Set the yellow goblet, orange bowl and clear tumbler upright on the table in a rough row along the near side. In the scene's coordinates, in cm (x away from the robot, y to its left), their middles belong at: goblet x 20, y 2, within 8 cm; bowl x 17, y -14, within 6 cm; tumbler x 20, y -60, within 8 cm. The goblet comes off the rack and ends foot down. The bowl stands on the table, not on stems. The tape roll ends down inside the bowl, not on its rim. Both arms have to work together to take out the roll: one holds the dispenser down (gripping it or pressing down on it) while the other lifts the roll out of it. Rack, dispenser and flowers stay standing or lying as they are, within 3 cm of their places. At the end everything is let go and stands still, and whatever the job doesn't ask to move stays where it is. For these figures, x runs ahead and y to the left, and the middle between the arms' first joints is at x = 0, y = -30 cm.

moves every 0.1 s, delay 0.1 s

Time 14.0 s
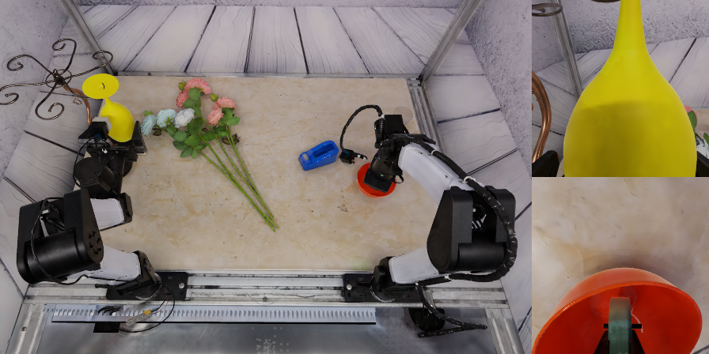C563 R578700348510598518548479585016 L403662372495493600599510505094

R499505502498499500517 L502491504503501501500
R499504502 L502491504
R499503502 L502492503
R499501503 L502495502
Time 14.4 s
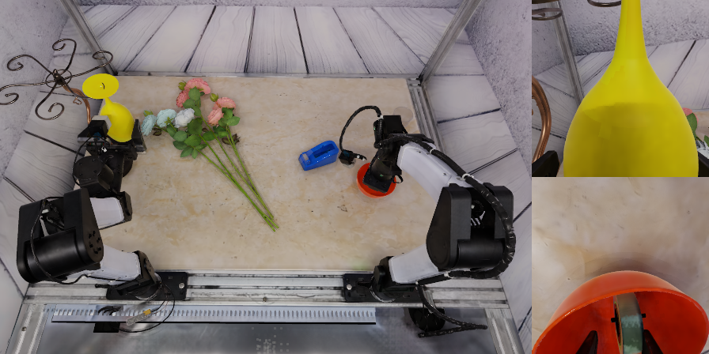C563 R578701347510598516547481586034 L403661373496492600599511505094

R499499503 L501497501
R500498503
R499486496499501500500 L500498500500500500460
R499476490497501499500 L500499500500500500460
